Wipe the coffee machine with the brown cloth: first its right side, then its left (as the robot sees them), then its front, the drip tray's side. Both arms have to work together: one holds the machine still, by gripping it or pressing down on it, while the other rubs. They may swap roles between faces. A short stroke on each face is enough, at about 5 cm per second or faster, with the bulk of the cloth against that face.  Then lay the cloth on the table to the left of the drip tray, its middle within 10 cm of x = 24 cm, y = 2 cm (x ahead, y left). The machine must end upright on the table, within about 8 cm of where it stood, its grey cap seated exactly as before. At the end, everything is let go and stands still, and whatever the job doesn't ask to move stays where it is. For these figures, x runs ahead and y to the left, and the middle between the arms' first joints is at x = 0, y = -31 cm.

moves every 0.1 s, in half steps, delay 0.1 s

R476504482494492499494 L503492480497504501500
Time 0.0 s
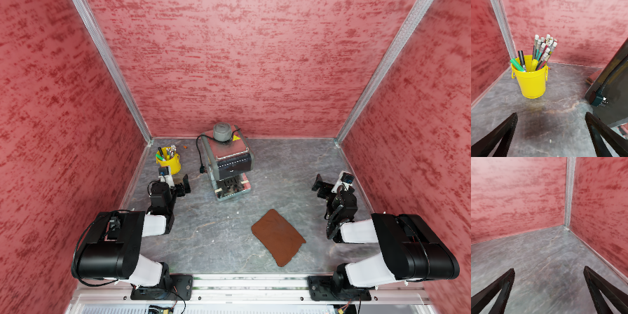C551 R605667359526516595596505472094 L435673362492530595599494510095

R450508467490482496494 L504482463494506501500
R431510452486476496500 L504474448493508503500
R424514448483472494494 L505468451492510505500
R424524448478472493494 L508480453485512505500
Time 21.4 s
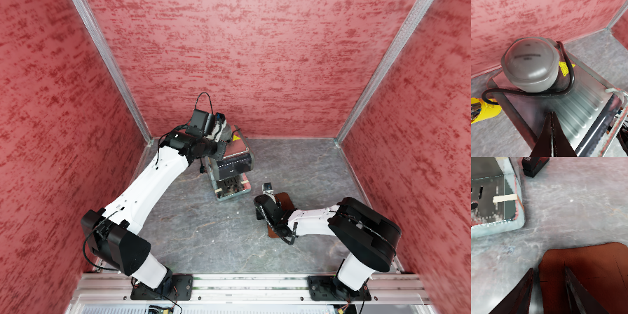C551 R534699344491570571599497515040 L487630367529573563591500459000

R487530487492498502500
R489536479486498500500
R489534479486498500500
R491538476484498499500
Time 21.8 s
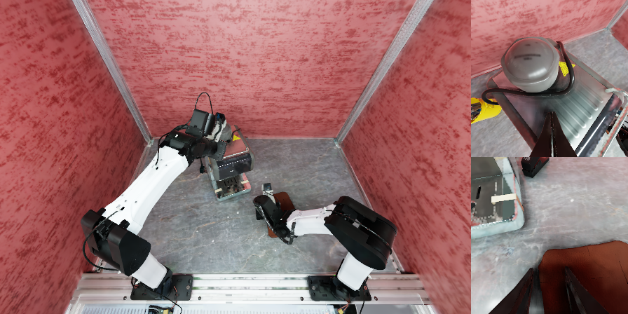C551 R533699344491569572599498514040 L487630367529573563591500459000

R492544471481496500500
R491548469478496498500
R493552465476496497500
R493556462473496498500
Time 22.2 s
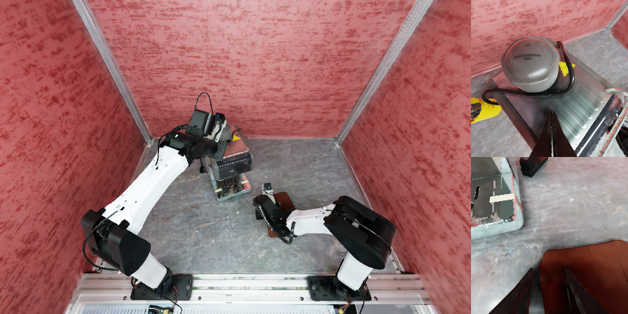C551 R533699344492570571599498513040 L487630367529573563591500459000

R494556461473494498500
R494556461475494499500
R494554461475492499500
R494554461475492499500
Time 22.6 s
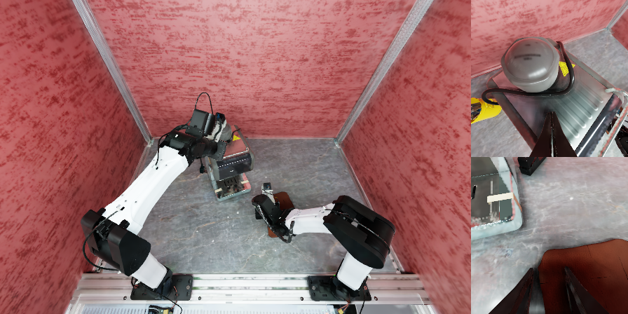C551 R533700344493570571599498512040 L487630367529573563591500459000

R492554460475492499500
R492554460475492499500
R494554461475492499500
R494554461475492499500
R494554461475492499500
R497528475490492501500
R502502489503492502500
R500478488508492503500
R497456489509492501500
R489440488506494501500
R478422491508496503500
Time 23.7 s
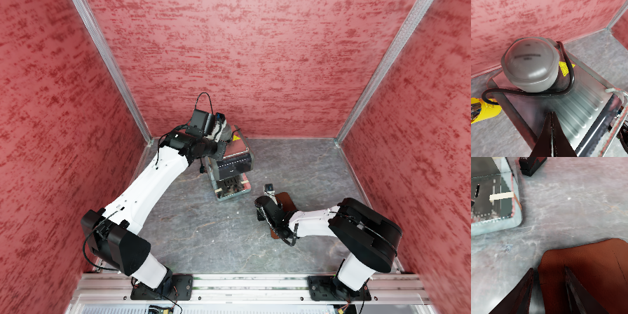C551 R535697342491570571599497514040 L487630367529573563591500459000

R475434494507496504500
R476450504508498505500
R481464512508500505500
R481470512510502506500
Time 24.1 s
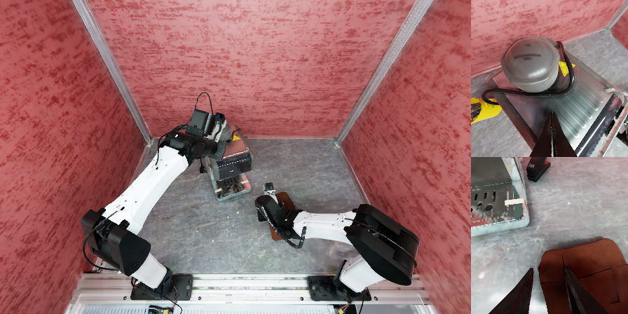C551 R535693340491571570599496517040 L487630367529573563591500459000

R479468515512502507500
R478466517513502510500
R475464517513500510500
R475466517513500510500
R475466517513500510500
R475466517513500510500
R475466517513500510500
R475466517513502510500
R478466517513502510500
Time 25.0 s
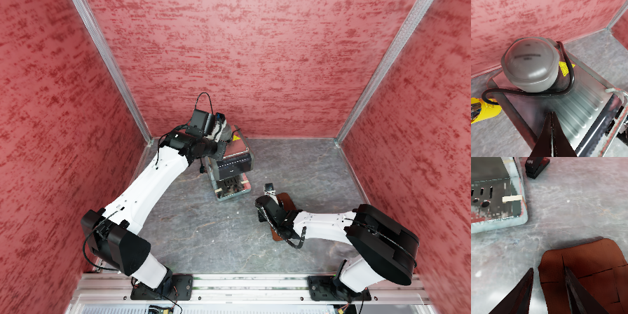C551 R534692340491571570599496517040 L487630367529573563591500459000

R481470516511502509500
R487476513509502508500
R488478511507502507500
R486478510507502507500
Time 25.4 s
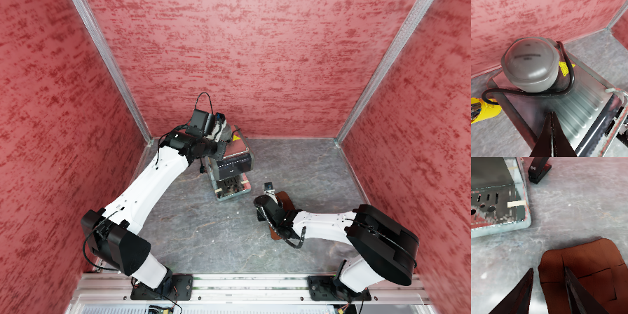C551 R533691340491570571599496517040 L487630367529573563591500459000

R488478511507502507500
R488478511507502507500
R488478511507502507500
R488478511507502507500
R488478511507502507500
R489480510507500507500
R491484506506500506500
R493490503
R497496501
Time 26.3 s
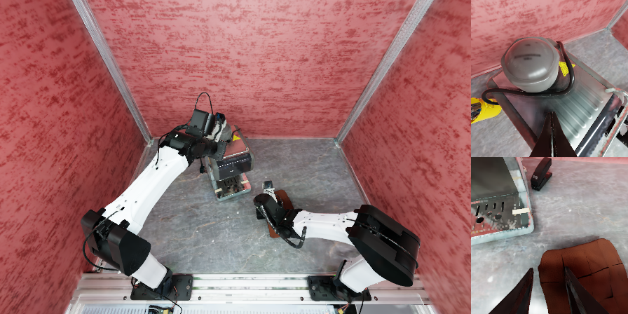C551 R532689342489568573599498516040 L487630367529573563591500459000

hold
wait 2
R489504491497484498500
R478510482495470497500
R470516472493456493500
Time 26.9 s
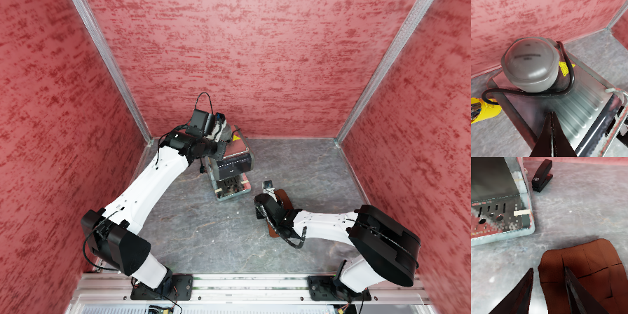C551 R531688342487567573598498519040 L487630367529573563591500459000

R467526466489448491500
R469532459487442490500
R470532458486440489500
R472530454487438490500
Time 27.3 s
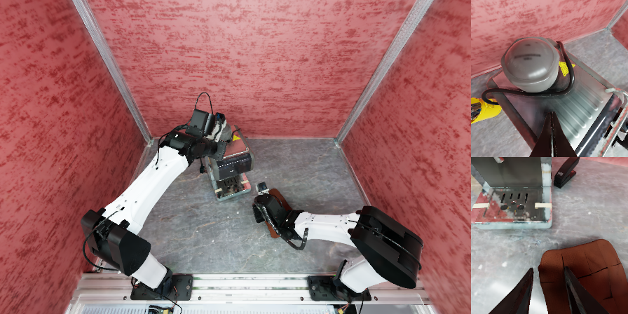C551 R525691337472570565591496542040 L487630367529573563591500459000

R476528455489438491500
R481526451494438494500
R483526447498438496500
R484522443501438498500
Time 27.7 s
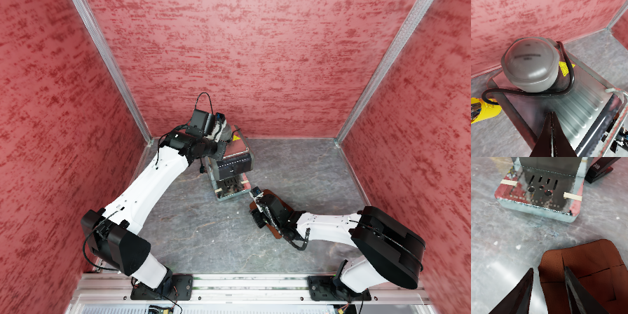C551 R522693331458573553574494567040 L487630367529573563591500459000

R484516443504438500500
R485512444505438503500
R487512445507438504500
R490512444505436503500
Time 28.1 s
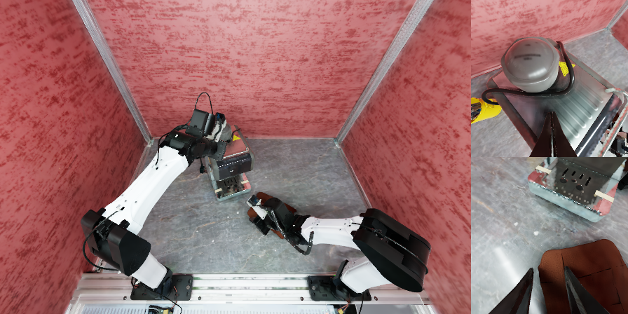C551 R521695325445572543554492583040 L487630367529573563591500459000

R493512439505436503500
R497510437506436506500
R502510433506434506500
R507512432505434508500
